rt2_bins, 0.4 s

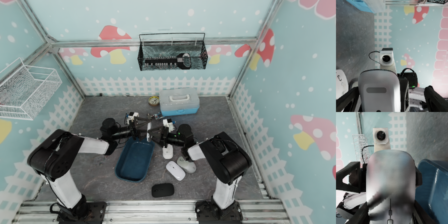R 310 6 159, 23 97 -6, -7 -4 -100, 55. L 350 23 173, 26 -97 -1, 3 -1 100, 93. Camera -53 -78 797, 63 0 -78, 0 -100 0

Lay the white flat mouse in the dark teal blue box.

0 128 128 128 128 128 128 216 128 128 128 128 128 128 0
